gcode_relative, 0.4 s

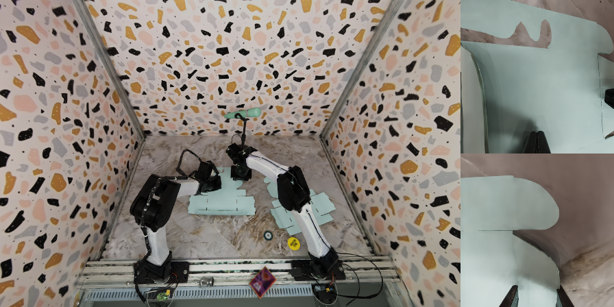R 414 -14 22, 15 4 -99, -6 -100 -5, 31. L 387 97 16, 46 -43 -78, -6 -89 45, 0. Camera -129 63 868, 65 -3 -76, -2 -100 2

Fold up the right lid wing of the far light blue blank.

T1 G91 G1 X-0.3 Y-1.3 Z-2.8 A-9.2 B-0.7 C0.3 S22.1
T2 G91 G1 X-0.3 Y-0.3 Z0.0 A0.0 B0.0 C-0.3 S0.0
